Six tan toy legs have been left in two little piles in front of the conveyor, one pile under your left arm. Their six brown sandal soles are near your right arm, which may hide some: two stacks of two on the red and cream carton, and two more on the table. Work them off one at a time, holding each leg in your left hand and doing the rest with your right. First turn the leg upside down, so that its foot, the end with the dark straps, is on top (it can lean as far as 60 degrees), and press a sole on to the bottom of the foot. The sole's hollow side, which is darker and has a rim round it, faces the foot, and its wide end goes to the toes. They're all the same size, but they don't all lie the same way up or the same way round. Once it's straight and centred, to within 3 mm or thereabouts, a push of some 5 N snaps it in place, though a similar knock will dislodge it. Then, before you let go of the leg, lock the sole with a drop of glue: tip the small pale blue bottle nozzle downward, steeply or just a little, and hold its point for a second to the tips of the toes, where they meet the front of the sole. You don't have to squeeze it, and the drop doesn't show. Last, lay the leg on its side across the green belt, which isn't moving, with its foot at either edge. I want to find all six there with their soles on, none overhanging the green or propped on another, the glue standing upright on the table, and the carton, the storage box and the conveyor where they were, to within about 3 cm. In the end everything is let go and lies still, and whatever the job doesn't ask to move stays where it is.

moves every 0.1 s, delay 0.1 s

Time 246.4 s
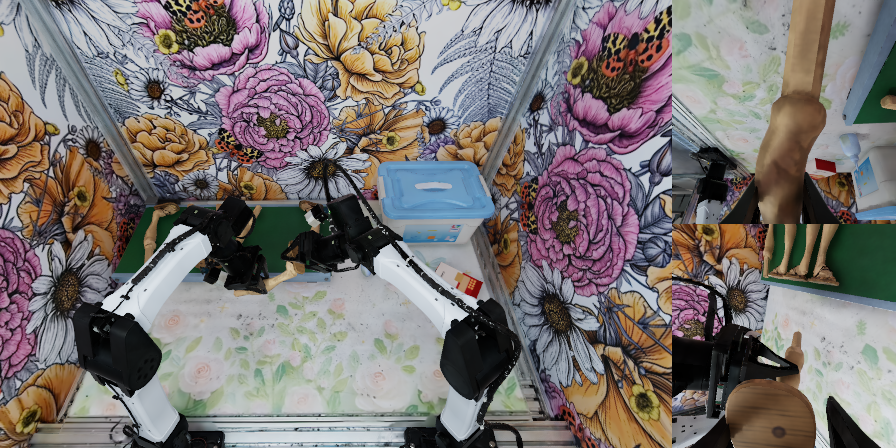C550 R474663362416553513554581522056 L459679352540591495508502600029

R520484520514503500500 L493507498496498504490
R528480530524505501500 L497506499497499503490
R540489537537509500500 L505505497499508498490
R549498539548513498500 L510503493501516494490
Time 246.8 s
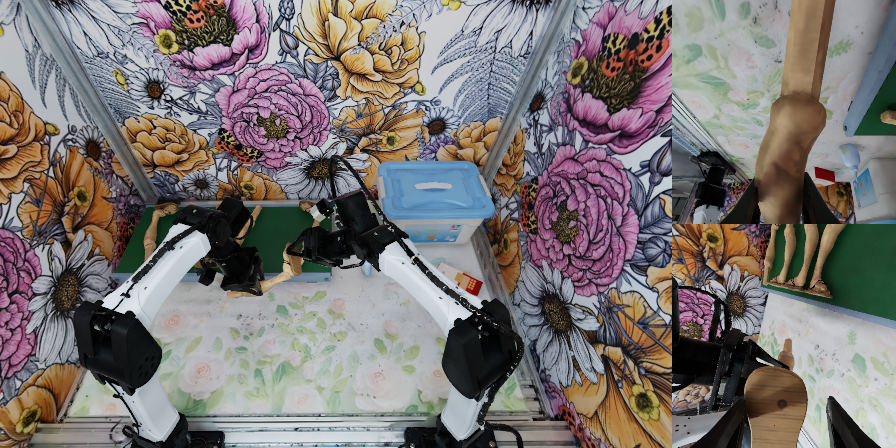C550 R479661366417552520555578529056 L456681351537593493506505600029

R556515535552516494500 L520504487503528487490
R554520533554517491500 L528506483504537481490
R553520531554518490500 L535511477504544475490
R553516531553519489500 L540515472504548472490
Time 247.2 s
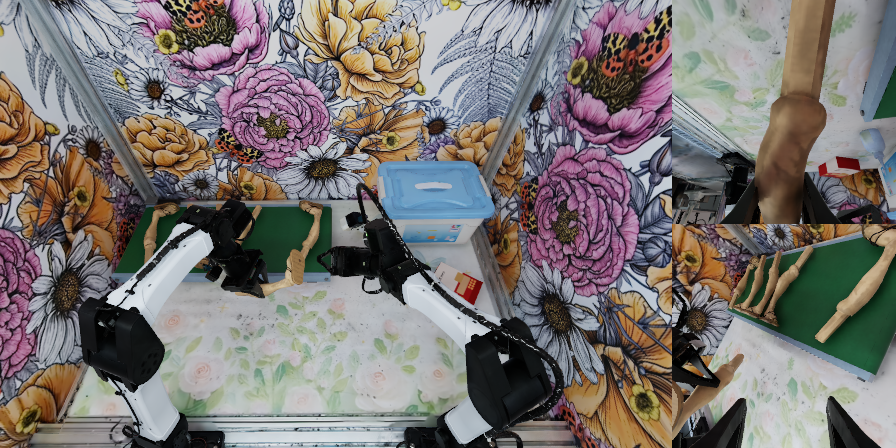C550 R497677372426547548567558546056 L459682350542590487529500596029

R552510529551519489500 L543516469505548468490
R551504527549519489500 L544514469506547464490
R548504526545519489500 L544513470509545460490
R547510523540520489500 L545512471510543457490
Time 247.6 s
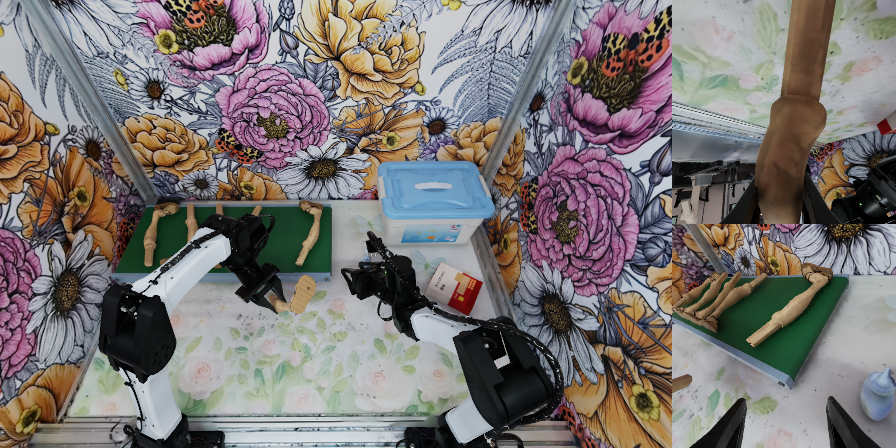C550 R515695376443533576582525551056 L471689341554576465570482569029

R542516516531518489500 L546512470512539455490
R539519511525516489500 L547511471512535452490
R530513507517512492500 L542511471510528456490
R523510504512509495500 L537510474507522460490
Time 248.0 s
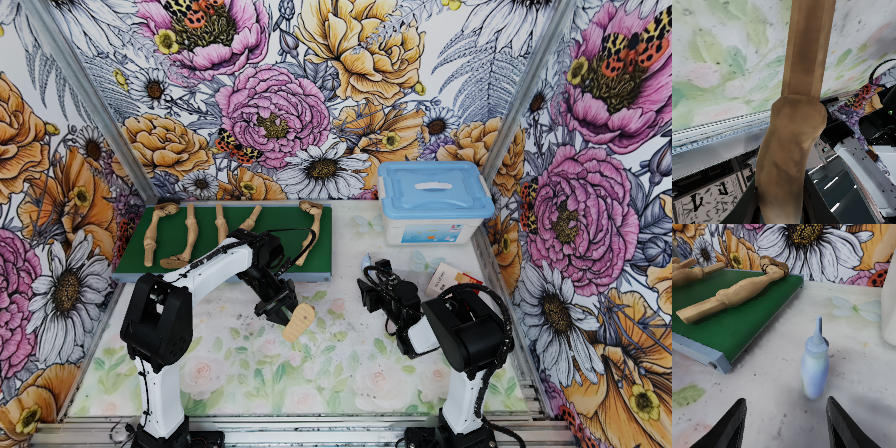C550 R526711378458528586591505542056 L482695332563558448578450538029

R514496504510506498500 L527507479503515470490
R509489503509504500500 L521504484501509478490
R507487503507503501500 L514499489499504485490
R506489502505503501500 L510497492498502489490
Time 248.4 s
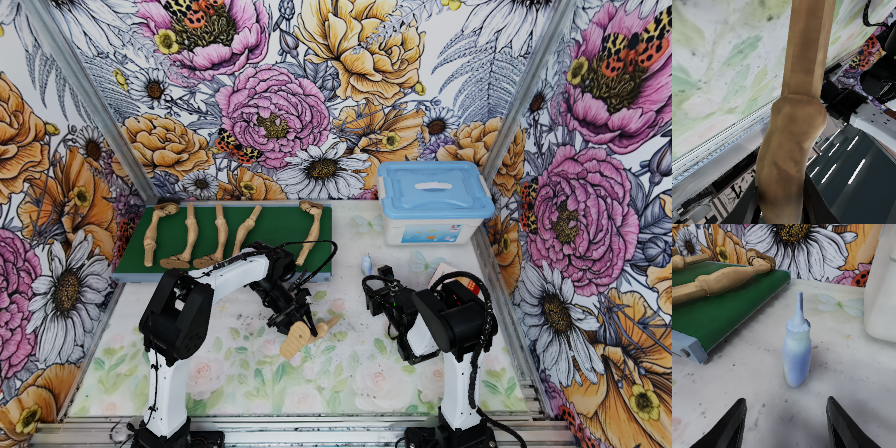C550 R527712379461525589592501540056 L487698328565548441572435526029

R506492501504503501500 L508496494497500492490
R506493501504503501500 L507497494497500493490
R505494500503503501500 L507497494496500494490
R504496500 L507497494496500494490
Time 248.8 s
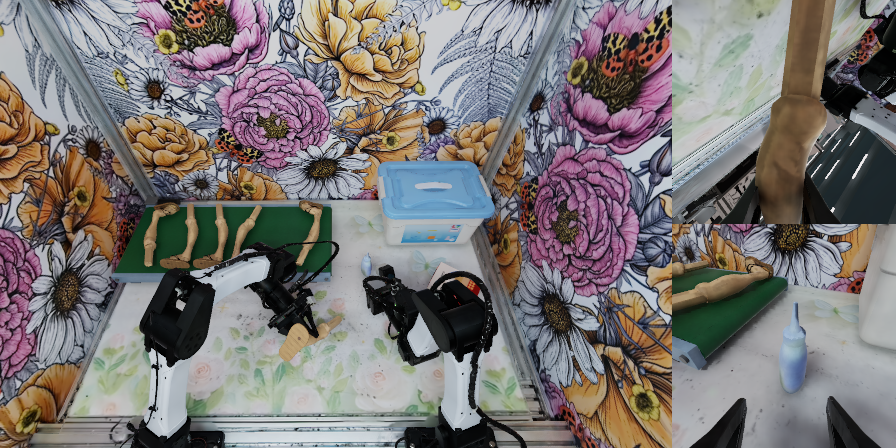C550 R528711379462522590592500539056 L487698327566547441570432524029

R502499500 L506498494496499495490
L504498496497499497490
L502498498
L502498501
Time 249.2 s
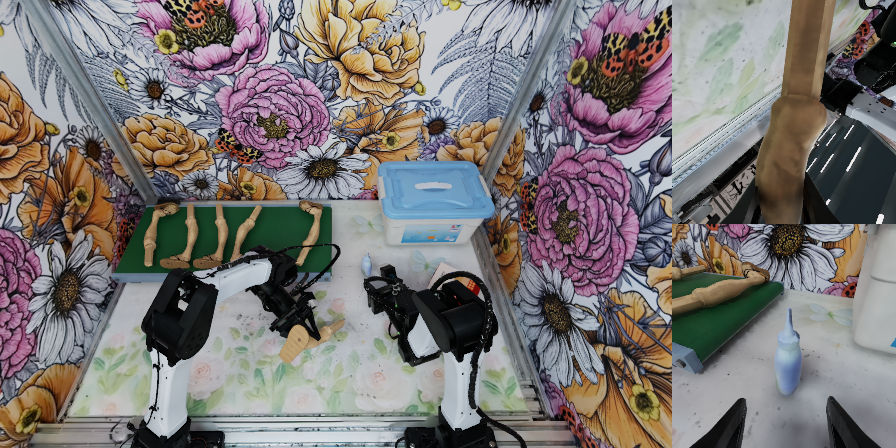C550 R529710379464521591593500537056 L489698326568542440567431527029

hold
hold
hold
hold
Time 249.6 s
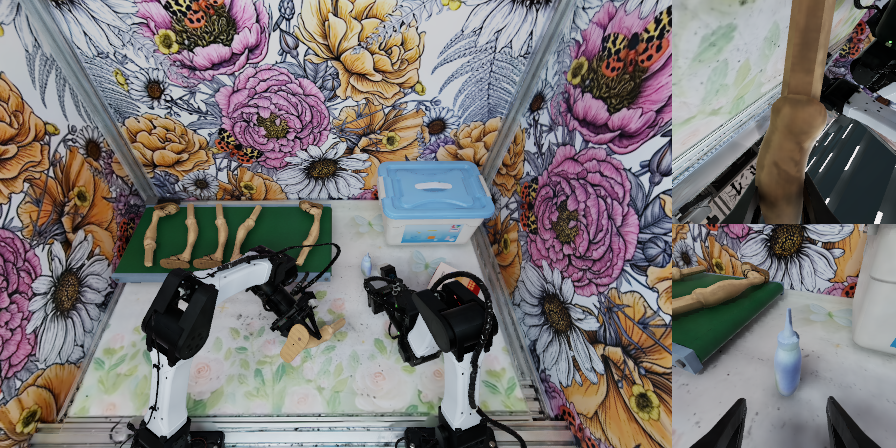C550 R529710379464521591593500537056 L489698326569541440566430527029

R499503503
R498504506
R496506513
R493505521499500500500
R490504528
R489506531
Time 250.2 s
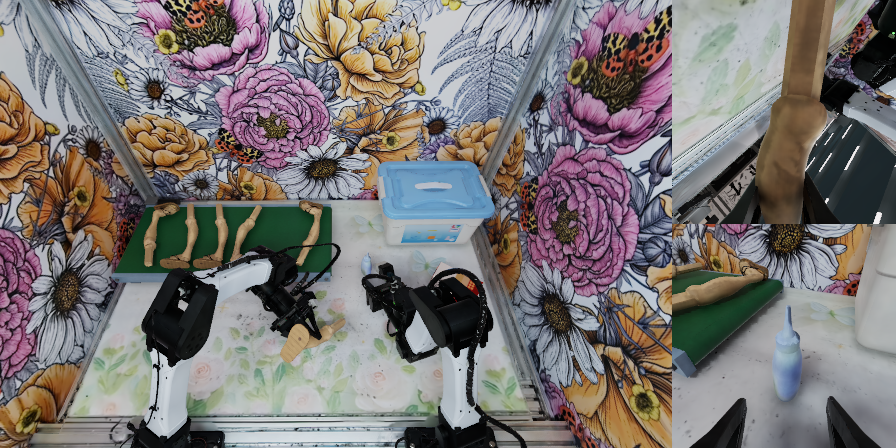C550 R528711383464521591593500537056 L489698326569541440566430527029

R490509528
R490510524
R492508516498499500500
R493506512
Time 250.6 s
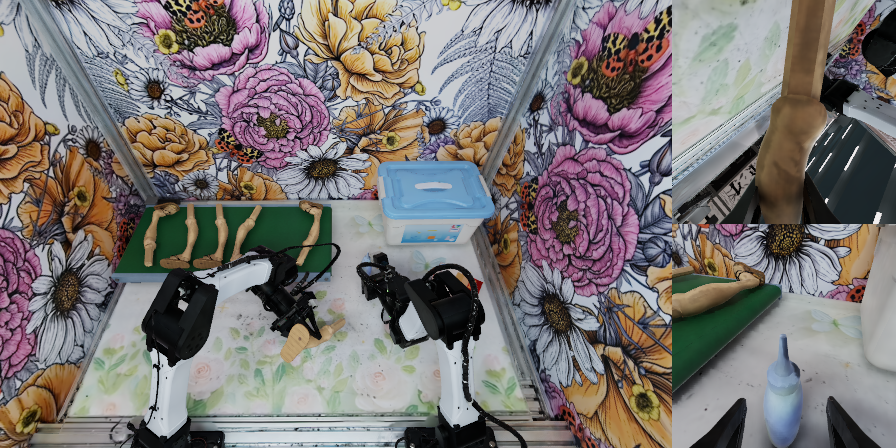C550 R525712392464520591593500537056 L489698326569541440566430527028

R495505507
R495503505
R496501504
R496501503
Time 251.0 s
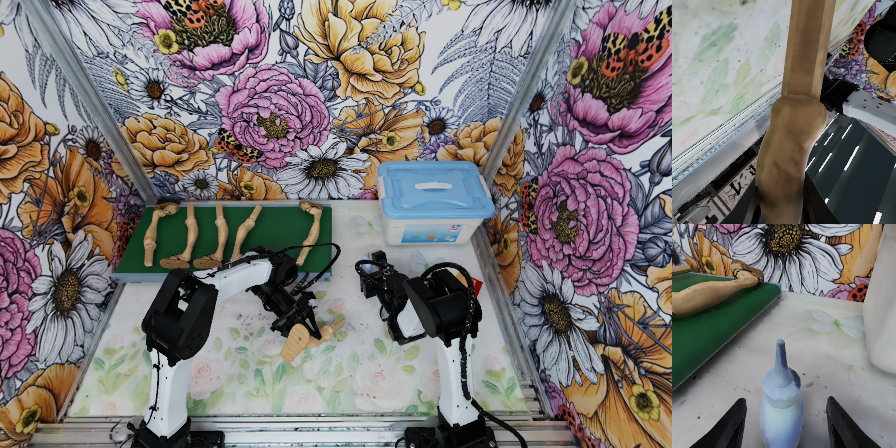C550 R525713393464521591593500537056 L489698326569541440566430527028

R496501503
R496501503
R496501503
R497502501
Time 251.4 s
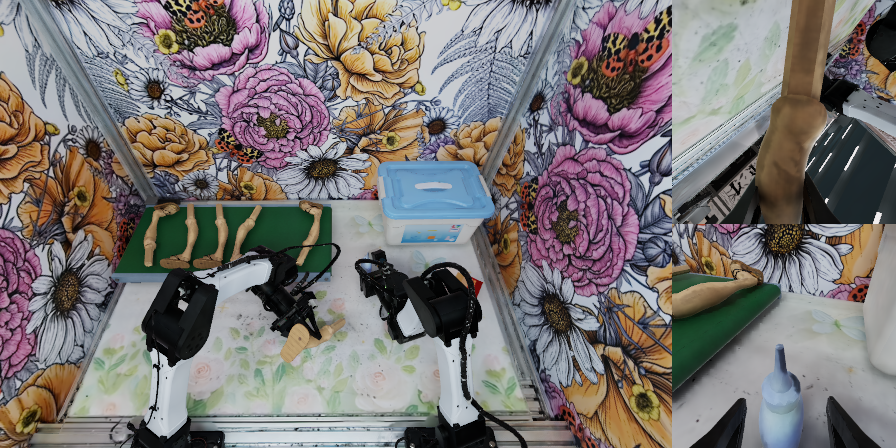C550 R525713394464521591593500537056 L489698326569541440566430527028

R499503500
hold
hold
hold
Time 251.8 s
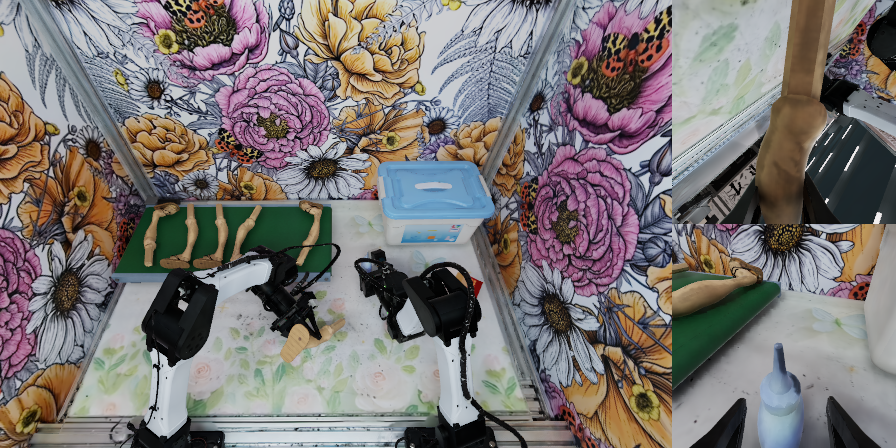C550 R524714394464522591593500537056 L489698326568542440566430527028

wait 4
R499499500501500500495
R499499500501500500495
R499499500501500500494
R500498500501500500494
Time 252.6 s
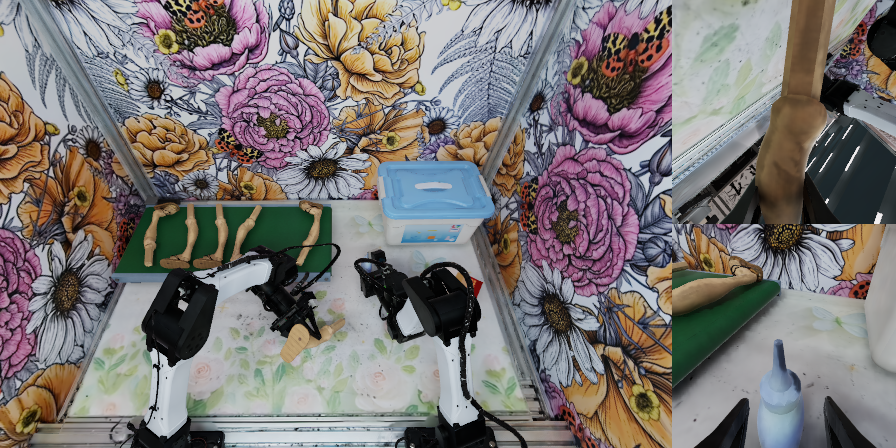C550 R524714394464522591593500537052 L489698326568542440566430527028

R500497500501500500494
R500497500501500500494
R500497500501500500494
R500497500501500500494
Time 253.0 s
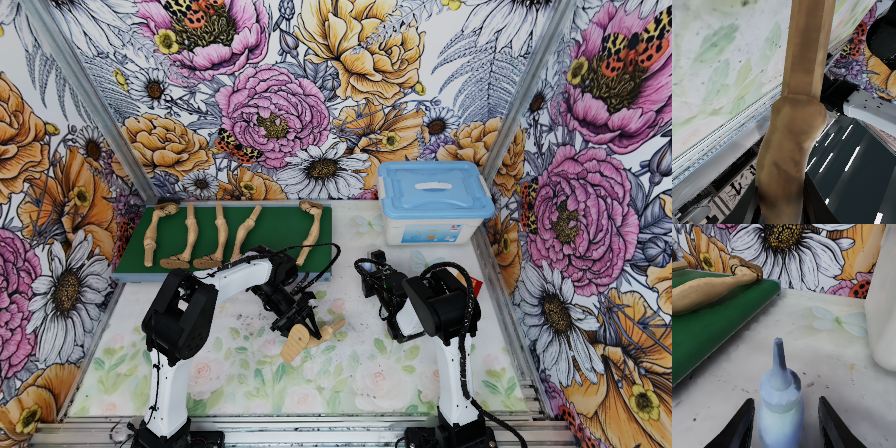C550 R524714394464522591593500537042 L489698326568542440566430527028

R500497500501500500494
R500498500501500500494
R500498500500500500494
R500498500500500500494
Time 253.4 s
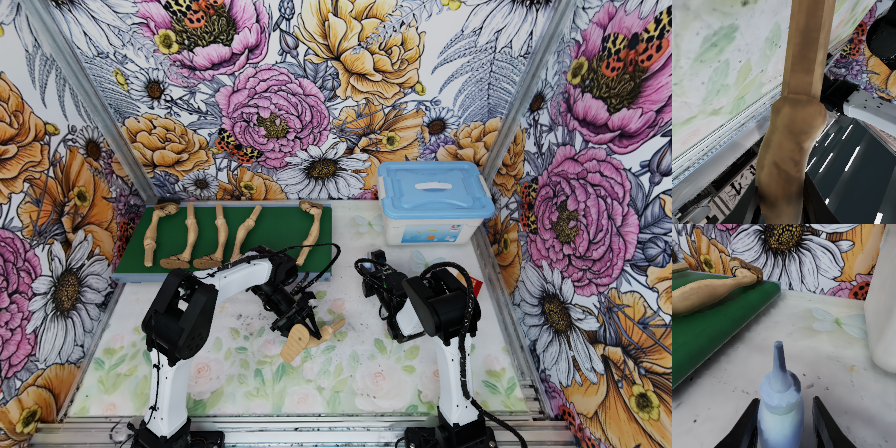C550 R524714394464521591593500537035 L489698326568542440566430527028

R500499500500500500494
R500499500500500500494
R500499500500500500494
R500499500500500500495
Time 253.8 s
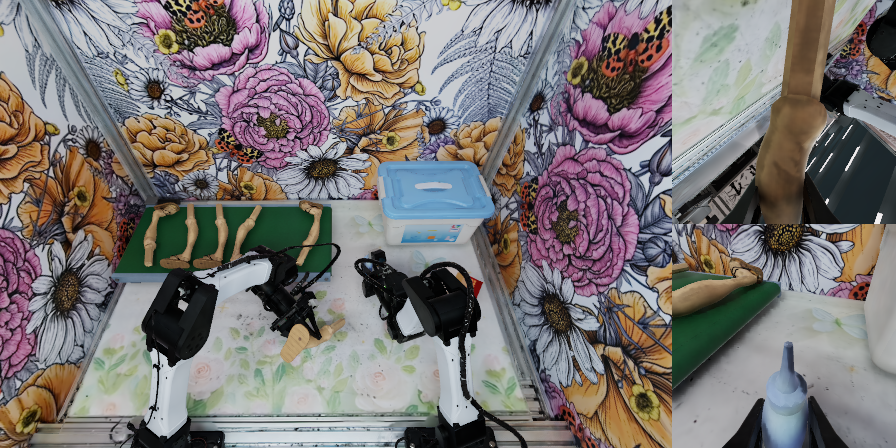C550 R524714394464521591593500537029 L489698326568542440566430527028

R500499500500500500495
R501496497499500499507
R502494495
R502482487501497496500
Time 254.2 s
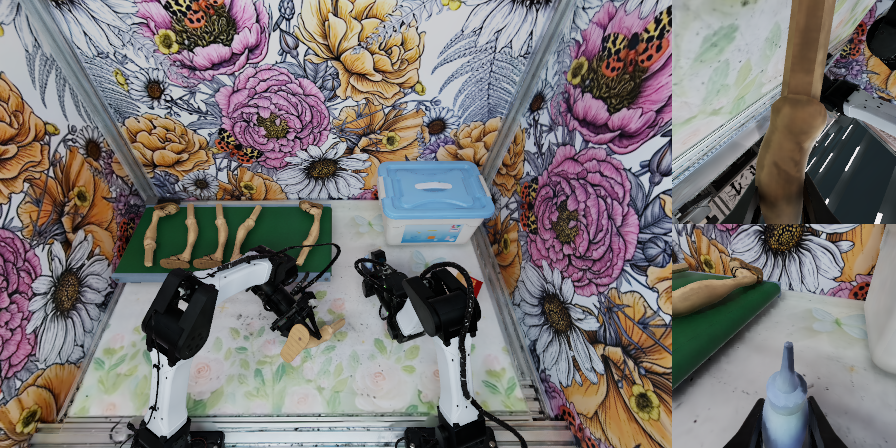C550 R524714394464522591593500537029 L489698326568542440566430527028

R501471480504495492500
R493459472512488484500
R485452468519483478500
R476455463525478471500
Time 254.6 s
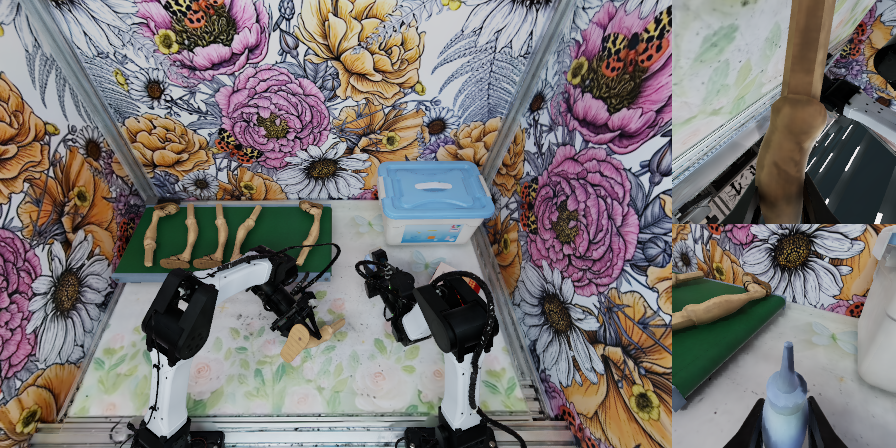C550 R525703389461518590590490541029 L489698326568542440566430527028

R469460459528475467500
R466462457532475464500
R465462456536475464500
R466461456539477465500
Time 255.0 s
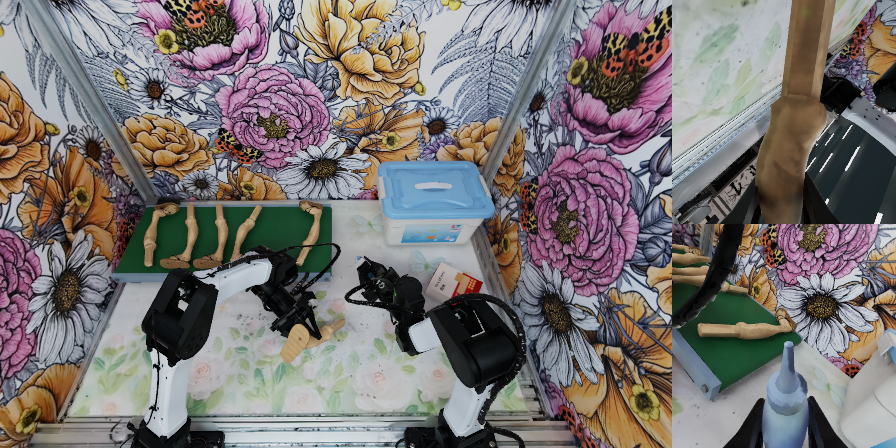C550 R515686375442505581567446551029 L489698326568542440566430527028

R466461457542478467500
R467461457544480469500
R468462456545482470500
R468462456548484472500
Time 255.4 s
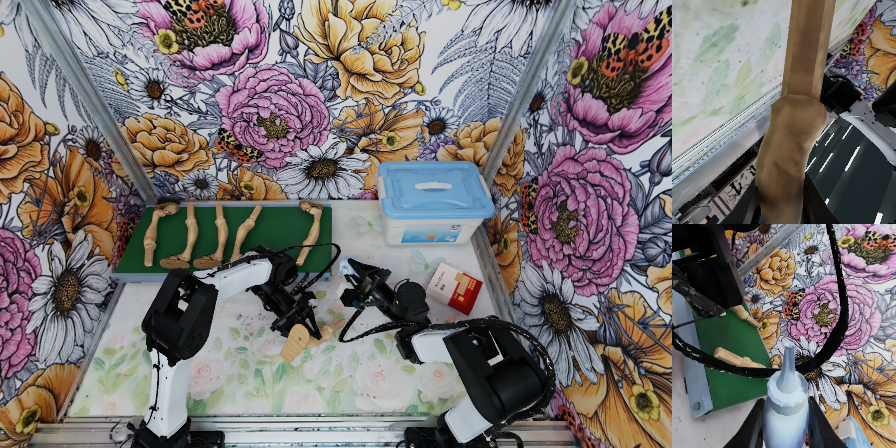C550 R506673365427493568540415534029 L489698326568542440566430527028

R469462456549485474500
R470464459548488477500
R471461461548489481500
R474463467543492487500
